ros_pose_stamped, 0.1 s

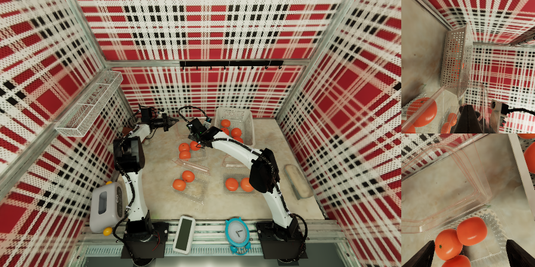R 454 57 152, 65 8 -75, -26 -91 -33, 85. L 564 203 176, 34 -92 -19, 9 -16 98, 0. Camera -51 54 796, 64 0 -77, -1 -100 0
right_pose: {position: {x: 0.4536, y: 0.0573, z: 0.1518}, orientation: {x: -0.918, y: 0.181, z: -0.334, w: 0.111}}
right_gripper: {position: 0.0847}
left_pose: {position: {x: 0.5640, y: 0.2031, z: 0.1756}, orientation: {x: 0.756, y: 0.147, z: 0.104, w: 0.630}}
left_gripper: {position: 0.0000}

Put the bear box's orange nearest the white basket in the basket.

right_pose: {position: {x: 0.4586, y: 0.0619, z: 0.1214}, orientation: {x: -0.914, y: 0.204, z: -0.338, w: 0.099}}
right_gripper: {position: 0.0851}
